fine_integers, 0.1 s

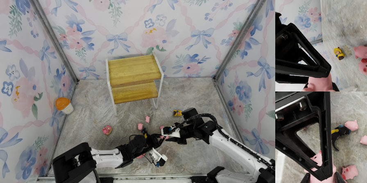R 206 -86 136, 8 69 -72, 99 2 13, 29. L 201 -59 141, 47 -85 -26, 7 33 -94, 28. Camera -79 63 907, 61 1 -79, -1 -100 -2
20577,-8601,13640,-17438,-18809,-8262,2946,20062,-5898,14105,-3076,21775,-15750,2775

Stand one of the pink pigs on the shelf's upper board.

20563,-8595,13643,-17431,-18805,-8258,4336,20049,-5893,14165,-3013,21744,-15712,2346
